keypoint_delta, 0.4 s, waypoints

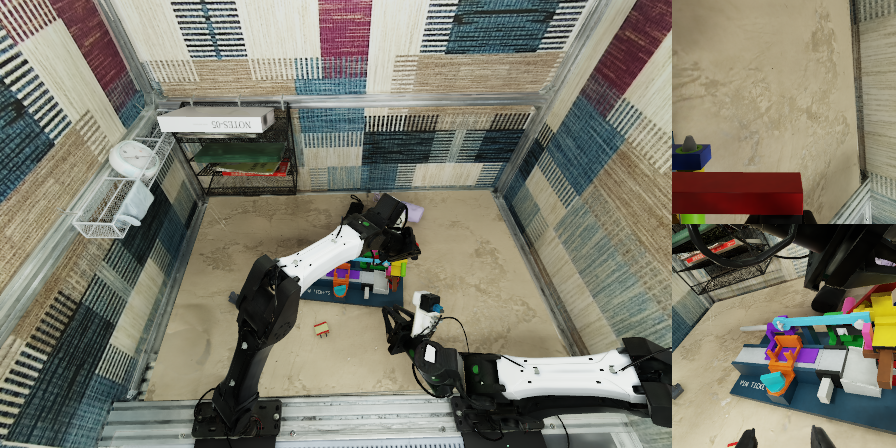R 122 683 297, -41 23 88, 86 43 29, 29. L 201 693 465, 71 69 17, 71 -69 -13, 17. Camera 863, -1 78 63, 100 1 0

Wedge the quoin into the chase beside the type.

R501509499494507494494506496 L514508504498502502506496498
